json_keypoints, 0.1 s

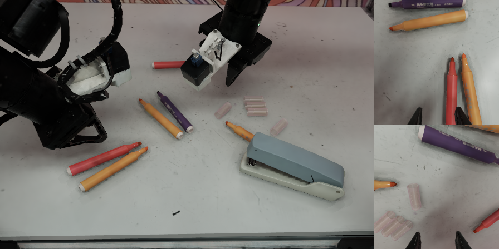R 311 -74 75, 15 12 -98, 64 75 19, 37. L 189 131 64, 34 -41 -85, -85 -52 -9, 31. Camera -142 9 411, 70 -4 -71, -2 -100 3
{"right": {"points": [292.2, -88.2, 193.0, 292.5, -95.2, 69.9, 328.8, -52.6, 80.7]}, "left": {"points": [147.9, 179.8, 165.7, 167.5, 117.4, 62.0, 210.7, 143.9, 66.7]}}

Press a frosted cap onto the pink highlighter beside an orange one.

{"right": {"points": [290.1, -86.6, 179.9, 285.1, -99.9, 57.4, 321.0, -56.2, 64.5]}, "left": {"points": [149.3, 177.8, 166.4, 167.5, 115.8, 62.1, 211.0, 141.5, 66.8]}}
